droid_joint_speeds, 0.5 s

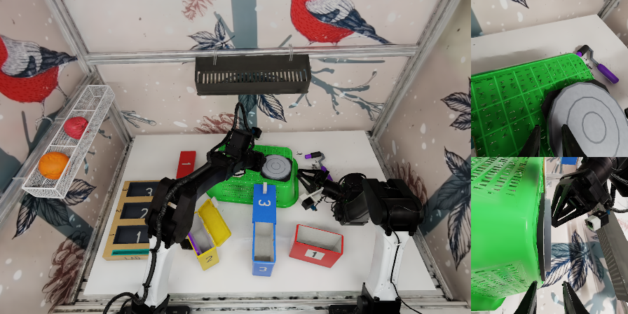R joints -1 123 45 80 -56 -90, 442 -173 110, 58 82 0, 0 0 100, 24. L joints -30 126 101 -14 14 -10, 505 -33 123, 52 -57 -63, -53 -80 28, 20. Camera -109 48 894, 63 2 -78, 0 -100 -3

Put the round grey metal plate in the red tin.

[0.06, 0.02, 0.01, 0.00, 0.01, 0.00, 0.75, -0.06, 0.01, 0.01, 0.00, 0.00, 0.00, 0.77]
